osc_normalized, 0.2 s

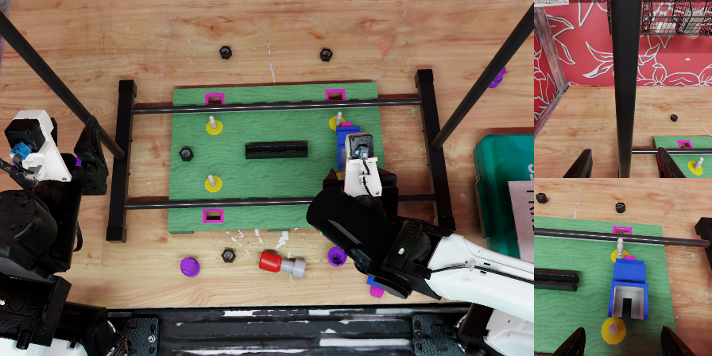R 249 -114 99, 80 2 -60, 6 -100 5, 62. L 274 286 243, 99 0 -15, 0 -100 1, 49. Camera -7 3 846, 32 3 -95, -1 -100 -3

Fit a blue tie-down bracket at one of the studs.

[0.021, -0.031, -0.105, -0.065, 0.047, 0.019, -0.31, 0.000, 0.000, 0.000, 0.000, 0.000, 0.000, -0.06]
